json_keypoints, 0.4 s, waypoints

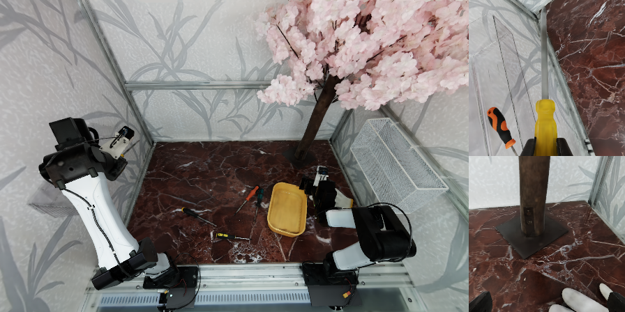R 384 -328 112, 93 -20 -30, -20 -98 3, 94. L 264 440 408, 62 24 -75, -31 -80 -51, 17. Camera -121 63 886, 64 -1 -77, -2 -100 0
{"right": {"points": [272.4, -304.2, 148.8, 395.7, -272.5, 110.7, 372.5, -384.5, 114.0]}, "left": {"points": [190.6, 411.1, 498.1, 258.7, 425.2, 398.7, 270.0, 454.6, 417.4]}}

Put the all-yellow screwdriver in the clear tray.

{"right": {"points": [272.4, -304.3, 148.8, 395.8, -272.6, 110.9, 372.5, -384.5, 114.1]}, "left": {"points": [203.5, 501.0, 512.5, 272.2, 543.6, 423.1, 275.9, 559.7, 436.2]}}
